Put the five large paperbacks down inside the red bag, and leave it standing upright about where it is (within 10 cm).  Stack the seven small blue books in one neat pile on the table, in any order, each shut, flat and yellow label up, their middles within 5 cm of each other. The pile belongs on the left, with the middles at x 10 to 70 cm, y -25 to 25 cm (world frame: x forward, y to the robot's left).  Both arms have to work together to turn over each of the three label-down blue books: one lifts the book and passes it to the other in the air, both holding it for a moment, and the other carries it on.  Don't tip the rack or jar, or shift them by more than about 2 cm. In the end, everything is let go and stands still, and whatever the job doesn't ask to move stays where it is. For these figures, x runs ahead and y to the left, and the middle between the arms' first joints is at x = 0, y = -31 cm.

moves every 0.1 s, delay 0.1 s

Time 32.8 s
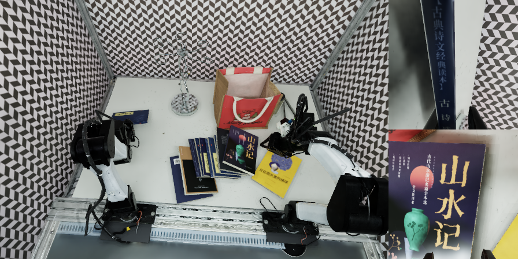C556 R578693355456583534581553475034 L423700399486534593494406534024

R502507494492502503500 L502508488500502500507
R499505494493500502500 L503512483501503500500
R499505493494499502500 L505519472498503500500
R499505493494499502500 L505521465496502500500
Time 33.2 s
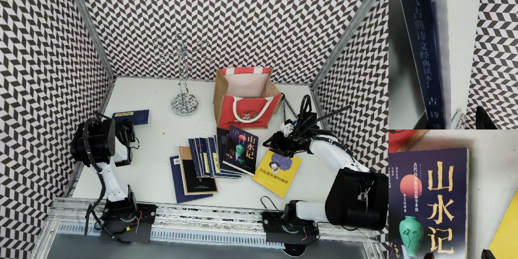C556 R578693356456583534580554472034 L424701397487532594494405531031

R498505493494499502500 L506521456490502499500
R498505493494499502500 L507521451485502498500
R498504493494499502500 L505502458488501499500
R498503494496499501500 L505490467491501499500
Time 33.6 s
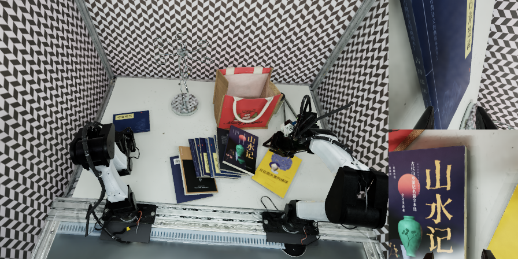C556 R578694355455584531579553469034 L425700386487535593494406535031

R498502496 L503486480495501499500
R499501498 L501490487497500499500
L501509489493500499500
L500518490491500498500
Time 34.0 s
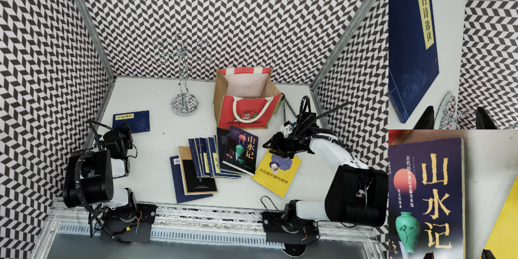C556 R578694354455584529579553469034 L426688384487527595495404527031

L500519491491500498500
L500517492493500499500
L500514493494500499500
L500513493494500499500
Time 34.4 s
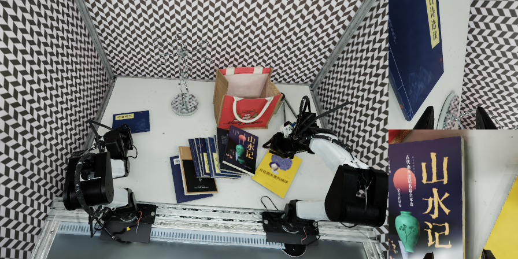C556 R578694354455584529579553469034 L426690384487530594494405530031

L500512494495500499500
L500509495496500499500
L500506496
L501504497
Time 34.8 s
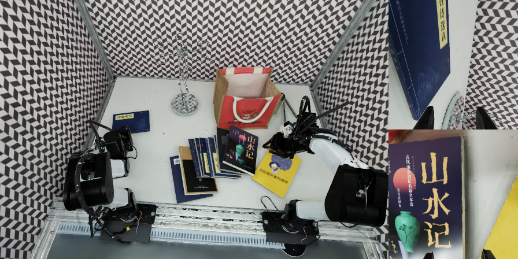C556 R578694354455584529579553469034 L425692383487534593493406534031

L501503498
L502502498
L501501498
L501500499
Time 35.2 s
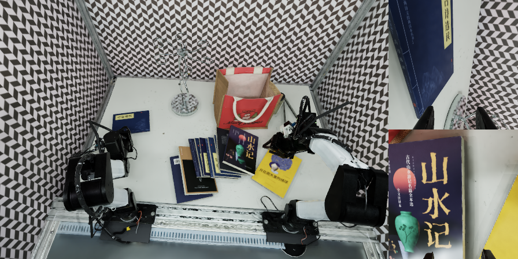C556 R578694354455584529579553469034 L425693382487535593493406535031

hold
hold
hold
R499507501501500499500 L511501500497506501500
R497514502502500498500 L522503500494512502500
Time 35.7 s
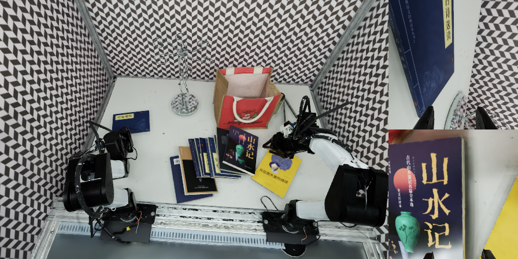C556 R578694354455584530579553469034 L426693382487535593493406535031

R495523501 L543502494490522503500
R492531497 L559500490488531504500
R490531496 L575492487488538504505
R490529497498502498500 L583490484488543505505
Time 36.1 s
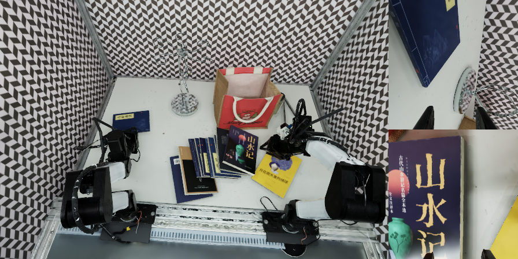C556 R576701354454584530579553471034 L441690381510541591506409540033

R489522498498502498500 L588494482487545505500
R489518499498502498500 L587497480486546505500
R490512499499502499500 L586497479487545504500
R491509499498503499500 L586493479489545503500
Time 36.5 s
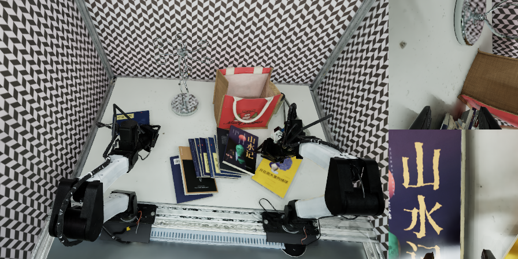C556 R571706354454584529580553472034 L470686378548550572529413540035

R495506499498503500500 L586490478491546502505
R497504498497502500500 L585488478492546500505
R500504497497502499500 L584487479493545499500
R500504497 L584486478494544498500
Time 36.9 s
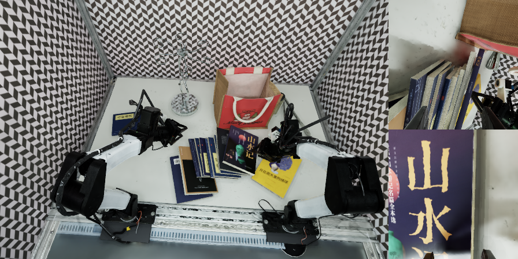C556 R569706355454584529579554470034 L499682374574555539546416529040

R500503497 L578490484497538497500
R500503497 L572493490500533495500
R500503497 L552514492498521497500
R500503497 L538530492496513499500
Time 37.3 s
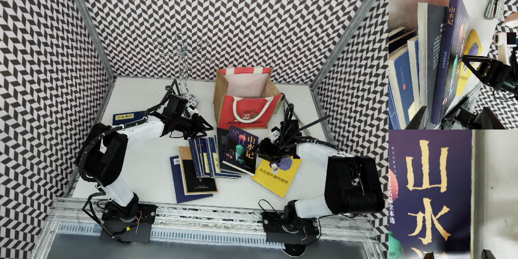C556 R569706355454584528579554470034 L524680372585552510551415514040

R501503497 L523537493496506500500
R501502497 L517535498498502500500
R501502497 L510524499
R501502497 L507516499499501500500
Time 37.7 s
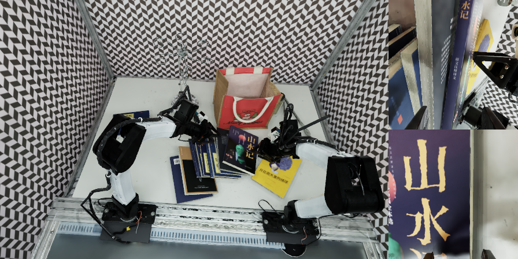C556 R569707354455585528579553469034 L529691370584554504553416515040

R500501498 L504507500
R500501498 L502502499
L502502499
L502502499
L502503499
L502502499
L502502499
L502503499
L502502499
L502502499
L502501499
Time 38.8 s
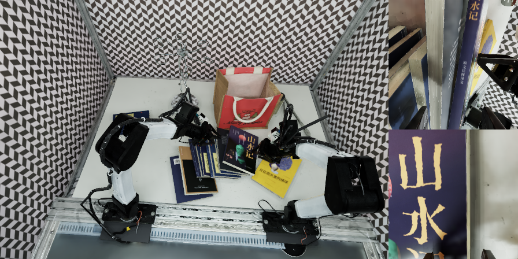C556 R569707354455585527579552468034 L529693370584554503553416515040

hold
hold
hold
hold
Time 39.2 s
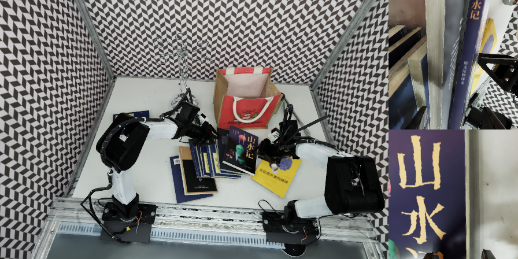C556 R569707354455585527579552468034 L529692370584554503553416515040

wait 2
R499498504502500500500 L501501500
R498496507 L501502501
R496494510503501500500 L501502501
R493493513503501500500 L501501501
R489492516503502500500 L501500500
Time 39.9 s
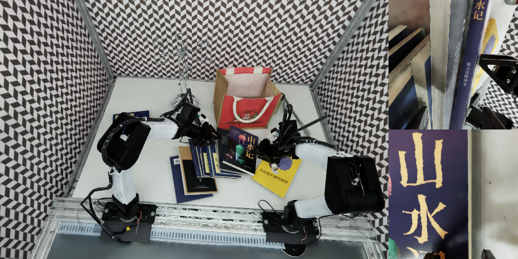C556 R568707354455585527579552469034 L530694370584554502553417515040

R486491517503503500500
R482490519503503500500
R477489520503503501500
R472487521503502502500
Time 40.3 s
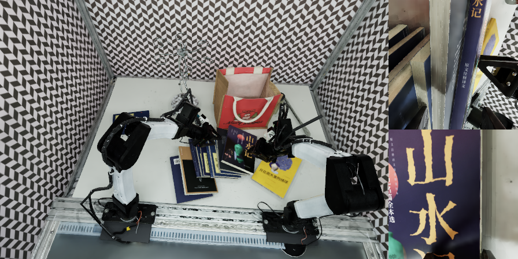C556 R564706355457586527580551468034 L530694369584554502553417515040

R469486521503502503500
R468484522504502503500
R467482524505502503500
R468484522504501502500 L501498501501500498500
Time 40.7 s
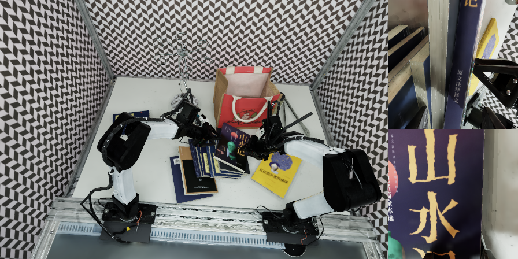C556 R555705357457587526580550467035 L530694370584554503553417515040

R469487519504500503500 L501498501
R474490515503500503500 L500497502500499496489
R477493511502499503500 L499495503500499494489
R479494510502498504500 L501492502500500489465
